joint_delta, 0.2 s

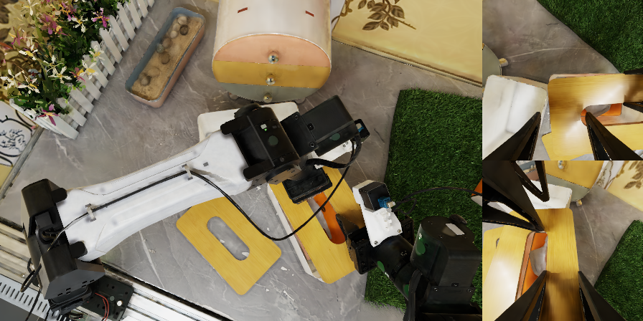R joints 20 73 45 -18 -19 -18, 309 -132 143, 50 54 -68, 73 -68 0, 45. L joints -43 117 110 -60 3 3, 354 -28 158, 25 -29 -92, -71 -70 2, 63. Camera 162 13 742, 27 12 -96, 37 -93 -1

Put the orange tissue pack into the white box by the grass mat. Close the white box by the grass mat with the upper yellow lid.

R498499501519498515494 L505476507468496490501
